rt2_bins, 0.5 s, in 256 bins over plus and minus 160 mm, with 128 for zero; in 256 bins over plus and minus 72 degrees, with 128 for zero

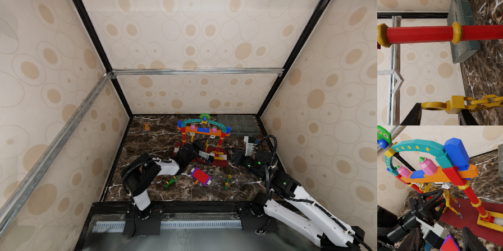R 221 -149 292, 81 50 -31, 27 -78 -57, 48. L 339 -40 184, 73 -67 -14, -9 11 -99, 40. Camera -126 71 897, 65 -2 -76, -2 -100 0

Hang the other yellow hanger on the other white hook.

0 128 128 128 128 128 128 121 128 127 133 126 127 128 183
